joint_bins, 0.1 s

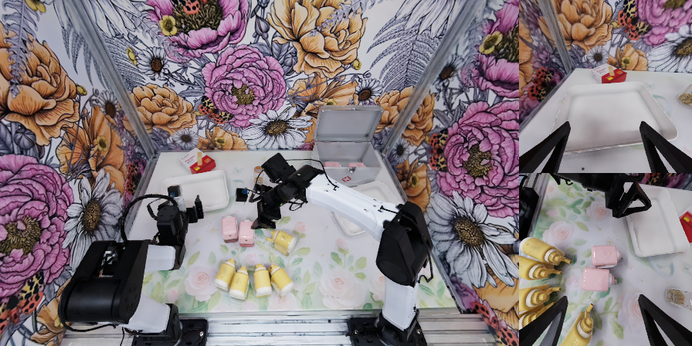R joints 42 114 98 -46 -27 -47, 306 72 162, 0 61 -79, 100 7 6, 93. L joints 0 90 19 55 -6 -1, 389 323 116, 95 11 -28, 11 -99 -1, 93. Camera -62 58 798, 65 -1 -76, -1 -100 0

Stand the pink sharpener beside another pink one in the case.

128 129 128 129 128 128 255 128 128 128 128 128 128 255
